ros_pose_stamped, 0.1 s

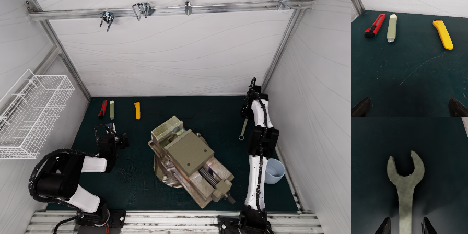R 578 -408 21, 29 -11 -95, -35 -94 0, 37. L 381 332 69, 88 22 -43, 23 -97 -2, 92. Camera -118 -63 870, 63 8 -78, 8 -100 -4
right_pose: {position: {x: 0.5775, y: -0.4077, z: 0.0209}, orientation: {x: 0.972, y: -0.175, z: 0.154, w: 0.030}}
right_gripper: {position: 0.0366}
left_pose: {position: {x: 0.3806, y: 0.3322, z: 0.0689}, orientation: {x: -0.841, y: -0.093, z: -0.528, w: 0.071}}
left_gripper: {position: 0.0918}

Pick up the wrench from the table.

right_pose: {position: {x: 0.5767, y: -0.4065, z: 0.0171}, orientation: {x: 0.972, y: -0.175, z: 0.152, w: 0.028}}
right_gripper: {position: 0.0356}
